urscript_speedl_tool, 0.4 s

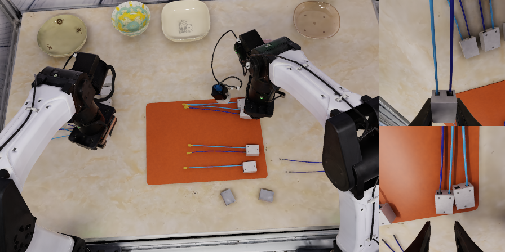R 145 807 364, 2 100 -1, 17 1 99, 33. L -233 754 271, 1 100 -4, 35 4 94, 24. Camera 853, -3 93 37, 100 4 0

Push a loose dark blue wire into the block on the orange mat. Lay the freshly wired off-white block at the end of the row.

speedl(in_tool([0.000, 0.000, 0.000, 0.00, 0.00, 0.00]), a=5) # right
rq_move(163) # right
speedl(in_tool([0.046, -0.019, 0.008, -0.04, 0.00, -0.70]), a=5) # left
rq_move(255) # left
